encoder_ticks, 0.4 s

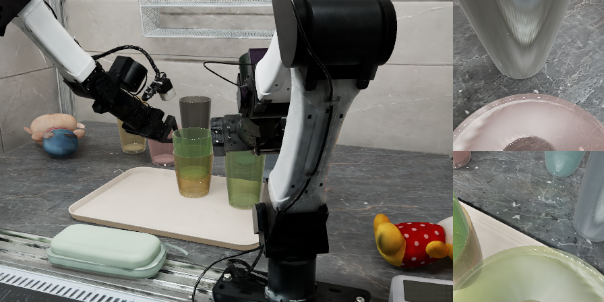R joints 28 63 24 5 0 0, 297 -152 123, 73 38 -57, 46 -89 0, 91. L joints -23 113 61 13 -1 1, 477 107 70, 72 -30 -63, -39 -92 0, 82. Camera -551 -403 403, 90 31 -31, 32 -95 0
2363,2767,2324,2105,2048,2045,91,1786,3330,2747,2194,2042,2059,82

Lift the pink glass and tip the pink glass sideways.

2363,2663,2324,2000,2048,2048,92,1786,3326,2749,2189,2042,2059,42
